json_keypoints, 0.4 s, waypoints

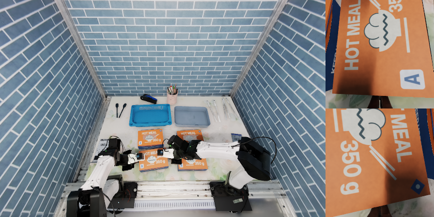R 168 24 56, 14 47 -87, 99 -1 15, 0. L 147 213 49, 19 -61 -77, -98 -11 -15, 0. Camera -131 69 876, 64 -1 -76, -1 -100 1
{"right": {"points": [151.3, -32.8, 160.1, 158.1, 23.7, 54.0, 177.8, 23.6, 57.1]}, "left": {"points": [125.0, 285.8, 142.0, 137.6, 211.9, 47.8, 157.3, 214.0, 50.9]}}

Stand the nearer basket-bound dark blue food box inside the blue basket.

{"right": {"points": [152.4, -25.8, 185.9, 159.6, 36.8, 83.3, 179.3, 36.8, 86.6]}, "left": {"points": [125.6, 283.9, 163.1, 138.8, 206.1, 72.2, 158.4, 208.0, 75.5]}}
